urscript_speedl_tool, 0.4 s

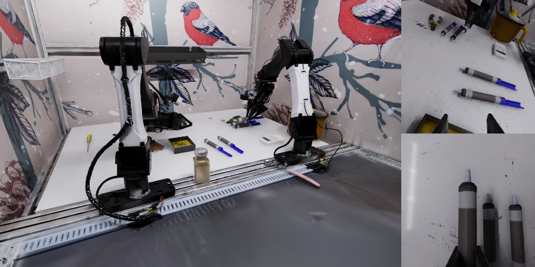R 253 324 1048, -51 85 -17, -39 -6 92, 18. L -60 287 833, 81 33 49, 58 -30 -76, 40. Camera 390, 0 37 93, 100 0 0

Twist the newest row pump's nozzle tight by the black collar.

speedl(in_tool([-0.035, 0.003, 0.031, 0.00, -0.02, 0.01]), a=5) # right
rq_move(255) # right
speedl(in_tool([-0.001, 0.000, 0.000, -0.01, 0.00, -0.05]), a=5) # left
rq_move(145) # left
